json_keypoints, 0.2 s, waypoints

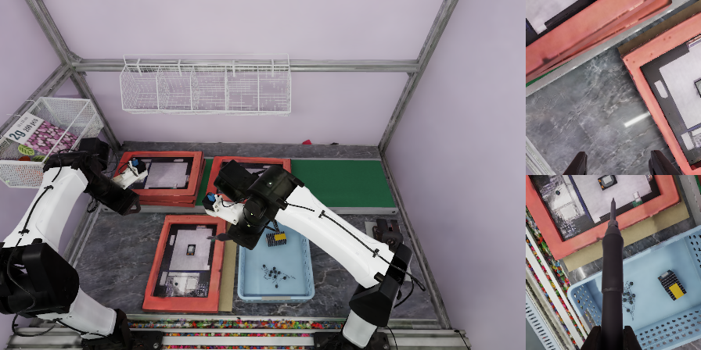R 201 -16 255, 11 26 -96, 91 -42 -1, 13. L 329 323 185, 21 -13 -97, -50 -87 1, 47. Camera -108 -61 873, 63 0 -78, 0 -100 1
{"right": {"points": [187.8, -47.2, 370.2, 185.8, -8.8, 255.4, 215.7, -22.8, 254.9]}, "left": {"points": [304.5, 338.3, 301.1, 312.7, 293.3, 185.2, 346.2, 351.8, 184.4]}}

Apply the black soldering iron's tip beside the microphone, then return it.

{"right": {"points": [241.5, -161.5, 378.0, 252.8, -120.1, 265.5, 269.5, -131.1, 264.9]}, "left": {"points": [303.9, 338.0, 300.4, 312.4, 292.7, 184.5, 346.9, 351.6, 184.1]}}
